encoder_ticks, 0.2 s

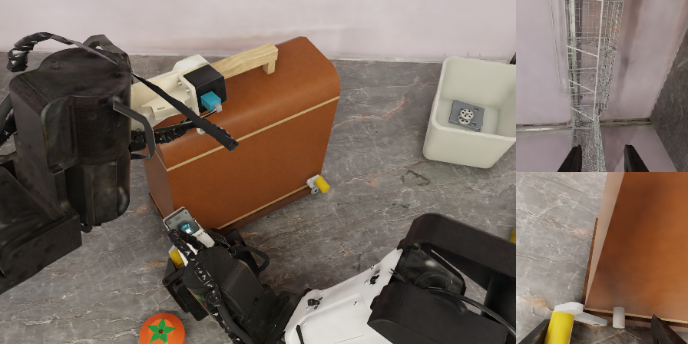R joints 59 115 46 38 26 3, 301 58 37, 77 43 -47, 56 -81 18, 70. L joints -44 74 59 3 -52 76, 363 137 335, 98 14 -14, -13 -9 -99, 30. Camera -29 0 681, 59 -4 -81, -2 -100 4
2721,3361,2567,2477,2344,2086,70,1544,2889,2724,2077,1452,2916,30

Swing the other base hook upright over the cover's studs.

2697,3322,2536,2488,2317,2119,70,1544,2889,2724,2077,1452,2916,30
